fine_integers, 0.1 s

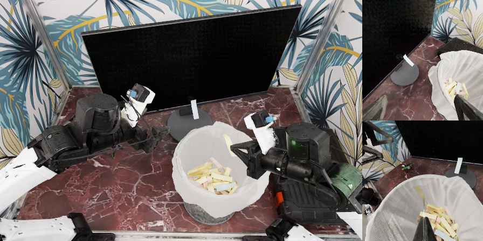R 155 -144 328, 57 71 -41, 69 -69 -24, 0. L 219 65 361, 65 -65 -39, -71 -71 0, 92. Camera -208 -12 867, 65 1 -76, 1 -100 0
15522,-14443,32766,-21255,-6966,-12048,38,21888,6524,36078,21430,-8926,14126,9211

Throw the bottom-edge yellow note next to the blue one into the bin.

15521,-14563,32766,-21332,-6843,-12063,0,21885,6526,36071,21433,-8935,14117,9234
